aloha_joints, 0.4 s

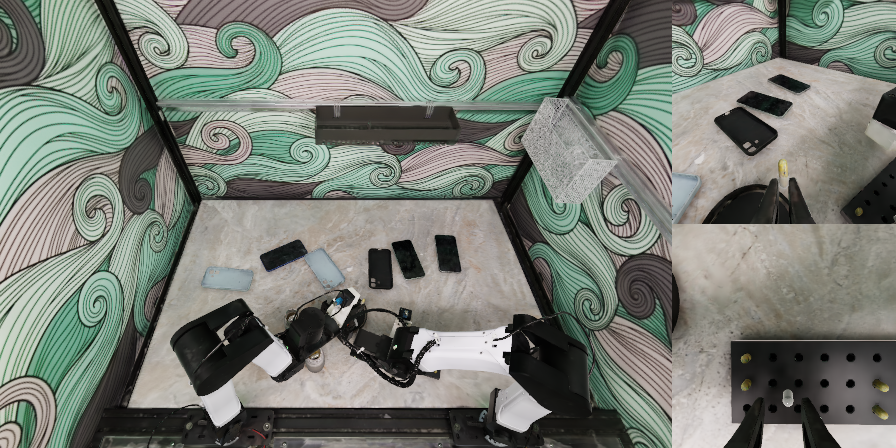R joints 67 94 47 -40 23 84, 163 -88 34, 40 -11 -91, -29 -96 -1, 27. L joints -49 99 19 67 0 0, 257 2 114, 63 -74 -21, -76 -65 -1, 9. Camera -135 62 908, 64 0 -77, 0 -100 0
[-0.854, 1.723, 0.324, 1.175, 0.002, 0.006, 0.10, 1.178, 1.644, 0.825, -0.704, 0.410, 1.468, 0.29]

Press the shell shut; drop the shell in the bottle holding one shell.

[-0.854, 1.723, 0.324, 1.175, 0.002, 0.006, 0.08, 1.179, 1.656, 0.824, -0.708, 0.434, 1.488, 0.30]
